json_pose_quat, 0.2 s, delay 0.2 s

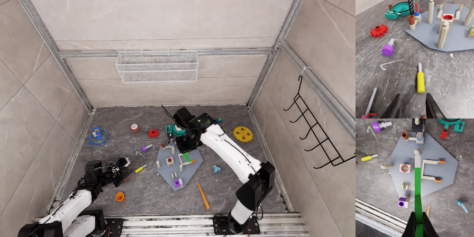R 276 -81 220, 17 19 -97, 39 -92 -12, 10. L 246 204 68, 57 -62 -54, -78 -61 -12, 31. Camera -104 -50 896, 64 0 -77, -2 -100 -1
{"right": {"position": [0.276, -0.081, 0.220], "rotation": [0.079, -0.973, -0.190, -0.102], "gripper": 0.010}, "left": {"position": [0.246, 0.204, 0.068], "rotation": [0.160, 0.775, -0.409, 0.454], "gripper": 0.031}}

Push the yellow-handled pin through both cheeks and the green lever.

{"right": {"rotation": [0.080, -0.973, -0.190, -0.103], "gripper": 0.000}, "left": {"position": [0.237, 0.204, 0.039], "rotation": [0.200, 0.801, -0.383, 0.413], "gripper": 0.032}}
